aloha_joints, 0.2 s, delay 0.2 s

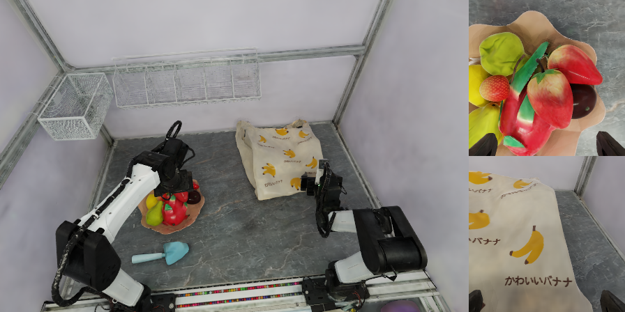R joints -1 85 20 44 14 -2, 375 -348 97, 90 -25 -34, -22 -97 13, 96. L joints -25 92 83 -65 -11 -29, 331 188 167, 32 6 -95, 11 -99 -3, 81. Camera -121 3 873, 63 -3 -78, -9 -100 -3
[-0.434, 1.613, 1.452, -1.130, -0.196, -0.510, 0.83, -0.012, 1.476, 0.342, 0.775, 0.244, -0.042, 0.99]

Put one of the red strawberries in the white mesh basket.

[-0.426, 1.612, 1.473, -1.104, -0.189, -0.489, 0.84, -0.012, 1.476, 0.342, 0.775, 0.244, -0.042, 0.99]
